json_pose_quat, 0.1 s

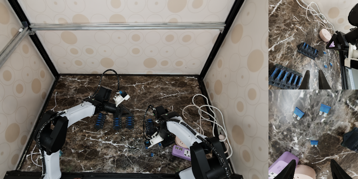R 214 -232 62, -2 -1 -100, 91 41 -2, 64. L 349 -50 135, -9 -89 -44, -80 -20 57, 15. Camera -100 -74 929, 62 -1 -79, -2 -100 -1
{"right": {"position": [0.214, -0.232, 0.062], "rotation": [0.003, -0.543, -0.840, 0.010], "gripper": 0.064}, "left": {"position": [0.349, -0.050, 0.135], "rotation": [0.488, 0.748, -0.402, 0.200], "gripper": 0.015}}

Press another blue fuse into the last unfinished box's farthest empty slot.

{"right": {"position": [0.216, -0.232, 0.061], "rotation": [0.001, -0.546, -0.838, 0.005], "gripper": 0.059}, "left": {"gripper": 0.016}}
